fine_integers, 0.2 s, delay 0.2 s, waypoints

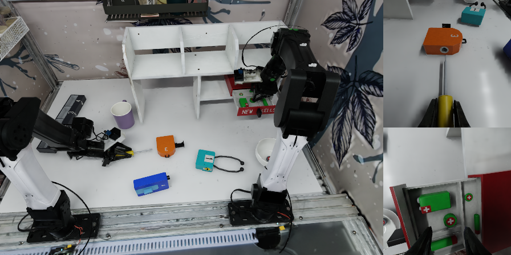R 368 -348 185, 22 22 -95, 97 -10 20, 41. L 257 141 20, 12 -87 -49, -99 -14 1, 19. Camera -227 -69 712, 65 -5 -76, -8 -100 -1
36759,-34811,18531,-22707,-20995,-4884,4082,25698,14121,2044,16992,-14720,9895,1856

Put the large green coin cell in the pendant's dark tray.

37557,-34874,17331,-22640,-21138,-4173,4194,25677,14100,2036,16935,-14764,9851,0
